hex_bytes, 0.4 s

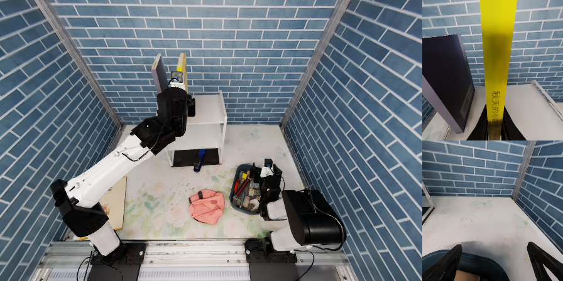R 274 688 408, 19 19 96, 98 -13 -17, 93. L -105 339 501, -4 10 99, 100 5 4, 15. Camera 802, 1 77 64, 100 -1 0

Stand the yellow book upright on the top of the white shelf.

80080080080080080000079470F8A982B7ED80BFFF
